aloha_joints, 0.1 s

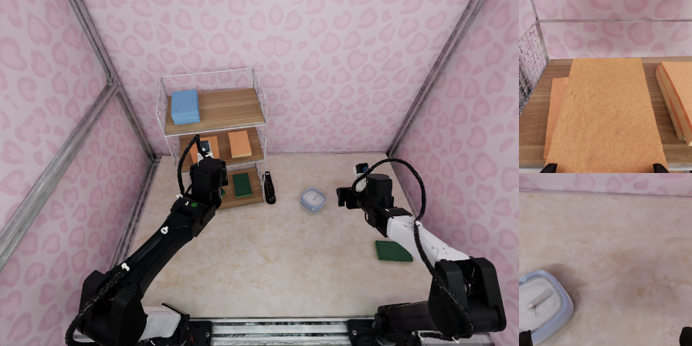R joints 5 81 49 -2 0 0, 416 -270 162, 81 7 -58, 9 -100 0, 92. L joints -24 78 62 -3 -33 -10, 423 215 304, 94 17 -28, 18 -98 0, 55. Camera -113 57 894, 64 0 -77, -1 -100 -1
[-0.420, 1.354, 1.088, -0.054, -0.569, -0.179, 0.59, 0.087, 1.412, 0.849, -0.038, 0.001, -0.006, 0.99]

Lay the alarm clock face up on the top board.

[-0.423, 1.462, 1.172, -0.080, -0.753, -0.262, 0.15, 0.087, 1.412, 0.849, -0.038, 0.001, -0.006, 1.00]
